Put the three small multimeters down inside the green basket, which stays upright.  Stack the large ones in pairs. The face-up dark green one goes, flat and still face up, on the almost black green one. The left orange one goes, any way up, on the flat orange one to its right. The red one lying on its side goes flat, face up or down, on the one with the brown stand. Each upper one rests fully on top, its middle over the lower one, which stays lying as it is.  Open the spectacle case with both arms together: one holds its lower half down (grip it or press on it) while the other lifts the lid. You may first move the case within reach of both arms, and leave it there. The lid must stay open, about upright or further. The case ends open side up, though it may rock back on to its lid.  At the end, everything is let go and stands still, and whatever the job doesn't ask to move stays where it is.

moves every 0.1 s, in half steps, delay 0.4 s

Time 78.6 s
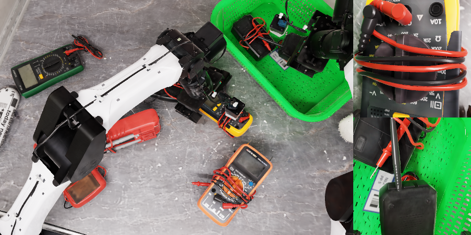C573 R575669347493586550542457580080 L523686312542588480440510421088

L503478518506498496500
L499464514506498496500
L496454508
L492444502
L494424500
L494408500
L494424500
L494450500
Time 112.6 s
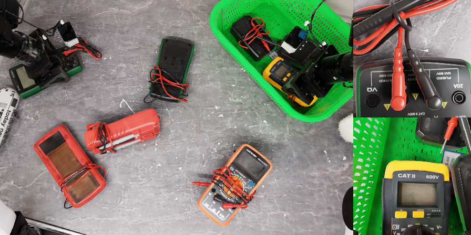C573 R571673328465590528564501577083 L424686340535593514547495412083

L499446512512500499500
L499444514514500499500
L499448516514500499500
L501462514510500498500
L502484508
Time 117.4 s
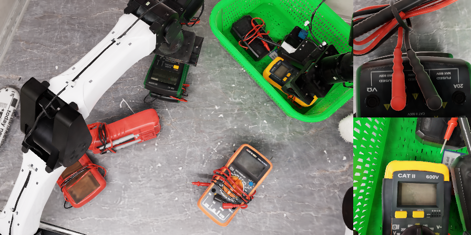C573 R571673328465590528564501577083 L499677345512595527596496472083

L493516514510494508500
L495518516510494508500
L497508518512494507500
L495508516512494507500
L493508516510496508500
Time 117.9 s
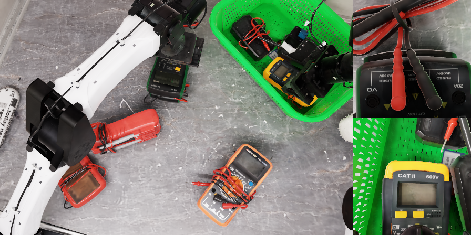C573 R571673328465590528564501577083 L499678344510596526597497477083

L493506512510496508500
L494504510508496508500
L492504510508496508500
L494504510506496506500
L494504508506498504500
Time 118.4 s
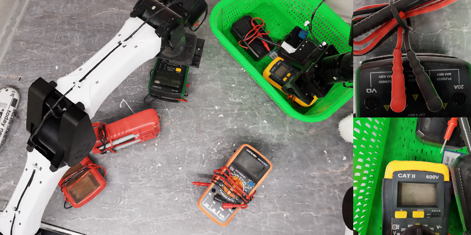C573 R571673328465590528564501577083 L499680345509596527597497478083

L496502508
L498502504
L496500500
L496500500
L496498500
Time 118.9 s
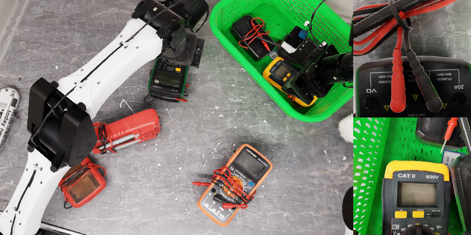C573 R571673328465590528564501577083 L499681346507595530598500479083

L496500500
hold
L496500500
L496500500
hold
L496500500
L496500500500498502514
L496500500500498502506
L496498500500500502505
hold
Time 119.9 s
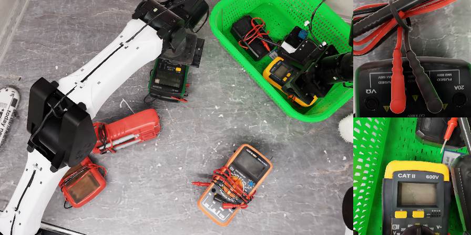C573 R571673328465590528564501577083 L499681346507595530598500479083

L502498496
L504498496
L502498496
L502498498
L502482496
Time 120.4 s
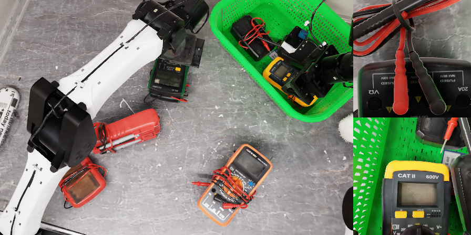C573 R571673328465590528564501577083 L498681347505595531598502479088

L504468496
L504452498
L506444502500500496500
L504446498500500496500
L500456492498500498500
L498482490
L500502494
L500518494
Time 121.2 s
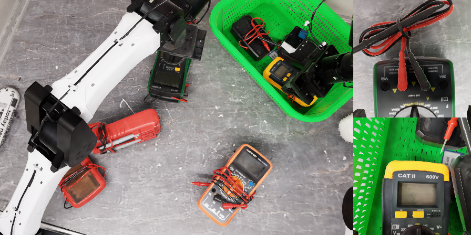C573 R571673328465590528564501577083 L499671348507594534598501479088

L504520498
L506518500
L506516502
L506512502
L506508502
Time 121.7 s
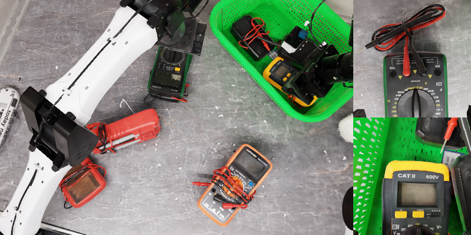C573 R571673328465590528564501577083 L498665346507594534598501479088

L506502502
L506498502
L506494504
L504494504
L502496502
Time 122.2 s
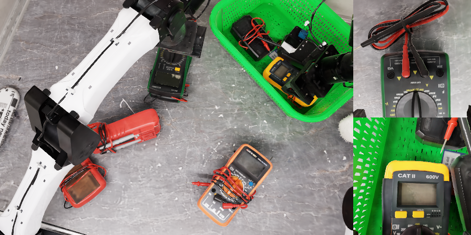C573 R571673328465590528564501577083 L498668346506595532598501479088

hold
hold
hold
L500494500
L500492500
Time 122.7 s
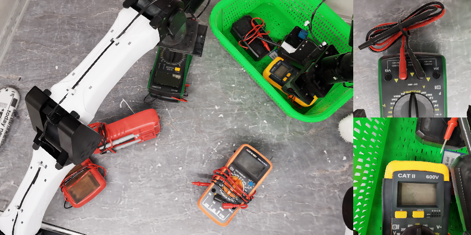C573 R571673328465590528564501577083 L499667347507594533598500479088

L500492500
L500492500
R500472490502504500500 L485486477498514502500
R503444480504506500500 L472480453496528506500
R503440480504506500500 L474472453496530504500
R497424474506510500500 L482446459502538500500
R488424463506512502500 L484442459504544498500
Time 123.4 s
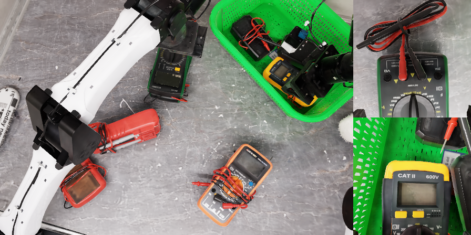C573 R571673328465590528564501577083 L499669346506595532598500479088

R488448465502510502500 L482462459500538502500
R468462463506512504500 L478468449498540504496
R450476462508514504500 L474470445496544504500
R451492466504512504500 L476476451496538506500
R439484477510512504500 L474468449496540504500
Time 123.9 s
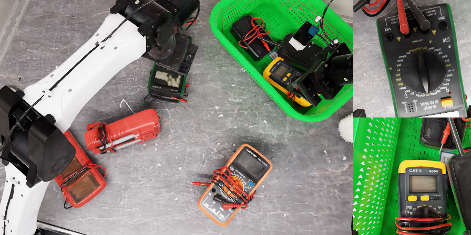C573 R571663324466589532567499574083 L493667336506597525593503464088

R437484483516514505500 L470466443494544506500
R451494482512512503500 L472474445492538506500
R445488482514514503500 L469472439492542508500
R443486485516516503500 L465474432490546510500
R453492484512514503500 L467480436490538510500
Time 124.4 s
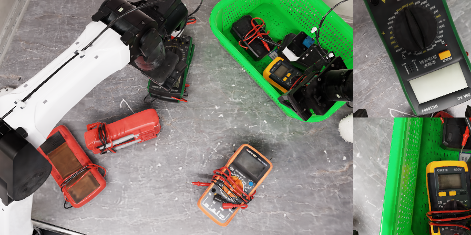C573 R562657314465587536572500570083 L487664326507598519582505443085

R447488484514514503495 L463476434490540510495
R445488484516516505495 L461474428490544510495
R455494482512516503500 L465480436490538508500
R451488484514514505500 L467476434488540507500
R454484490514516505500 L471478435488540507500
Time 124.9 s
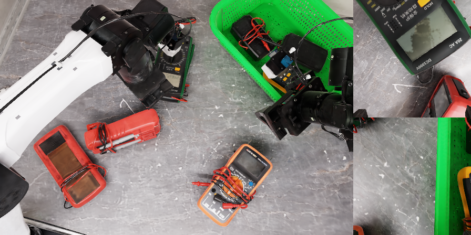C573 R551657306464585540575500566083 L481660317506599513569506427085

R455490484512516507500 L469484433488538509500
R468490495510512504500 L476486445490530508500
R476490499510512504500 L480486451490526506500
R480490501510512502500 L482488457490524506500
R476494495510510502500 L480488455490522506500
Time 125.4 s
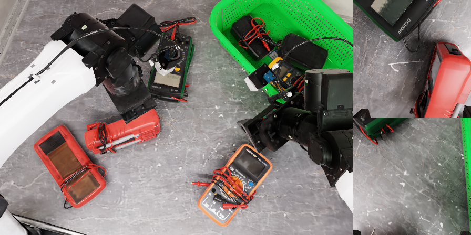C573 R540656299464581547579500561079 L475657307504600508550505414080

R476492495510508502500 L482488457492522504500
R482492499510508502500 L484488459492518504500
R484492503508508502500 L486488463492518504500
R484492501508506500500 L488490465492516504500
R484492501508506500500 L486490463492516504500
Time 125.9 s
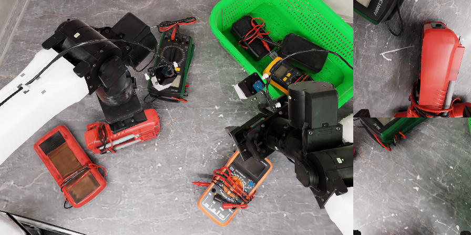C573 R535655296464579550581501558079 L472656302501600505540504408080

R486494499508506500500 L486490465492514504500
R492494504508506500500 L489490472494512502500
R496496508506504500500 L491492478494508502500
R498496510506504498500 L493494478494506502500
R498498510506504498500 L495494480494506502500
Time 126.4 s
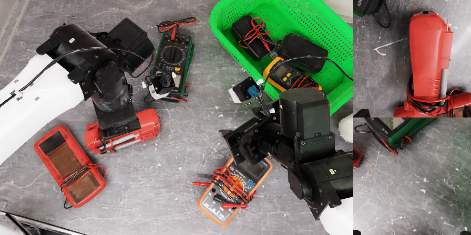C573 R531654294463577552583502556079 L470655298500600503532503405080

R498496510506504498500 L495494480494506502500
R498498508 L495494482494504502500
R498500504 L497496488
L498498492
hold
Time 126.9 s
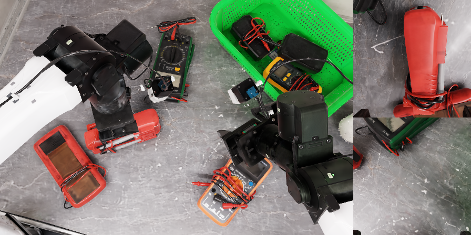C573 R531654294464576553583501555079 L469654297499600502530502404080

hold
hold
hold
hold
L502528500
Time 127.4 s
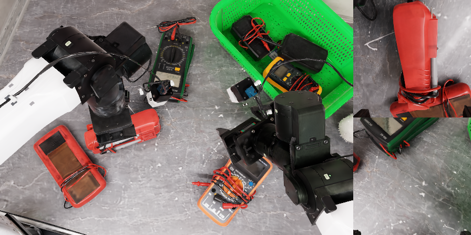C573 R530654295465576555584500554079 L469654295499600499528500404080

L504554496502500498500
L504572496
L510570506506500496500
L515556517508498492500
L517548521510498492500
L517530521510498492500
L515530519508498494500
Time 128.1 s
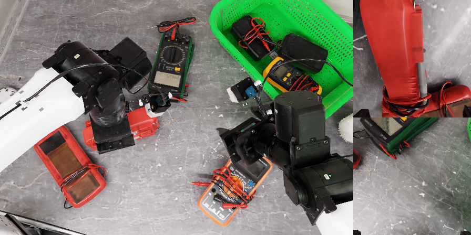C573 R530653295465576555584500554079 L467662291496600496527497404080

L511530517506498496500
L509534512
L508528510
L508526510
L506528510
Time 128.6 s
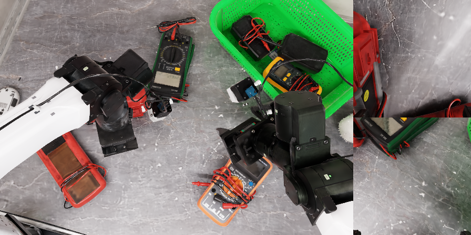C573 R530653295465576555584500554079 L468670292498600498527499404080

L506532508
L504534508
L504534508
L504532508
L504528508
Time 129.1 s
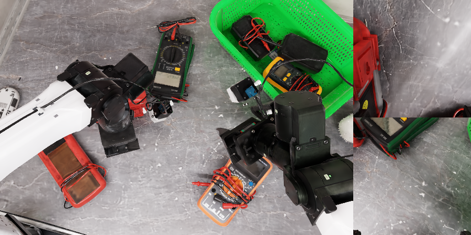C573 R530653295465576555584500554079 L468673293499600500527500404080

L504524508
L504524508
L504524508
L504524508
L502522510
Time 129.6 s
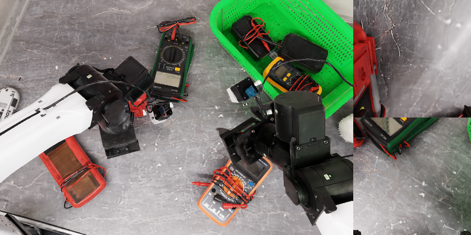C573 R530653295465576555584500554079 L468675293500600500527500404080

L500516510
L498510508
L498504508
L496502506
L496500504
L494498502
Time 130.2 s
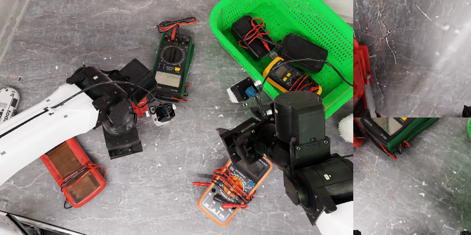C573 R530654294465576555584500554079 L470677292500600499527499404080

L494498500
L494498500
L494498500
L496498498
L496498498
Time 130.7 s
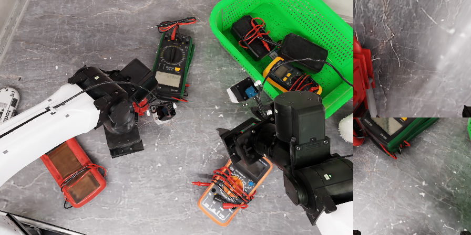C573 R530654294465576555584500554079 L470678293500600500527500404080

L496498498
L496498498
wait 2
L498478500
L498456500
L500436502
L506420502
L506416506502502494500
L500414510502504494500
L489422532502510494500
L480430551502516494500
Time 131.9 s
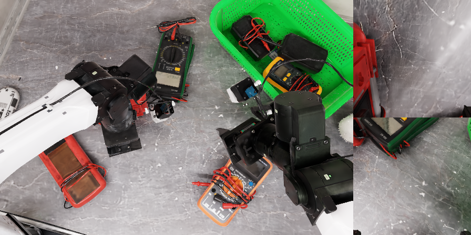C573 R530654294465576555584500554079 L469674294498600499528500404080

L476444555500520496500
L478462547496522500500
L485474533494522500500
L495480516494520500500
L497480512496518498500
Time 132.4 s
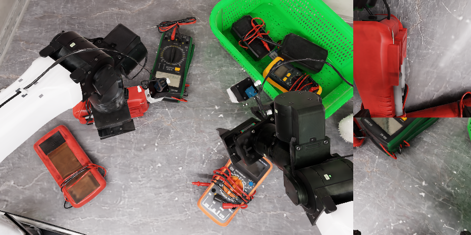C573 R530654294465576555584500554079 L466661302500600502528502404080

L502480510496516496500
L501480514498514496500
L503482514498512496500
L506482510498512496500
L506484510498512496500
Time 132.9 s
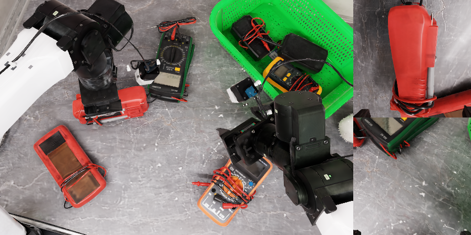C573 R530654294465576555584500554079 L461657310497600501521502402080

L506484510498510496500
L506484510498510496500
L508486506498508496500
L510488500498508494500
L512490497498508494500
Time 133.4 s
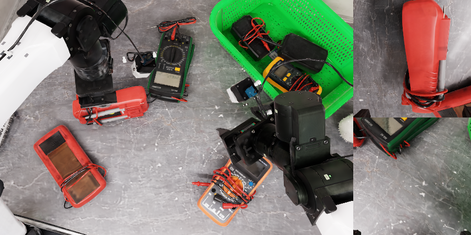C573 R530654294465576555584500554079 L460656313497600501518501402080

L512490495498508494500
L514490497498506494500
L514490497498506494500
L514492497500504494500
L512496495498504496500
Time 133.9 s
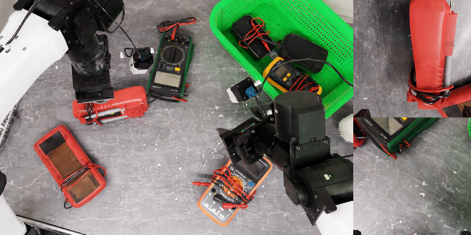C573 R530654294465576555584500554079 L458655315497600500516501401080

L510500494
L508498496
L506500498
hold
hold
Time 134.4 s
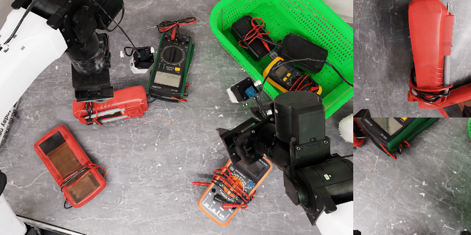C573 R530654294465576555584500554079 L459654315498600500515500401080

hold
L507524484500498500500
L511546468500496500500
L509564466
L509554482508496496500
L510536506516494493500
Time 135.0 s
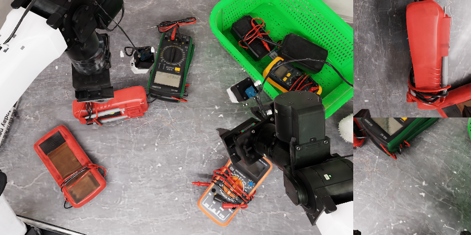C573 R530654294465576555584500554079 L460654315499600500514500401080

L509528514518494491500
L507524514516496491500
L507520512514496493500
L505514512512496493500
L506502510512496495500
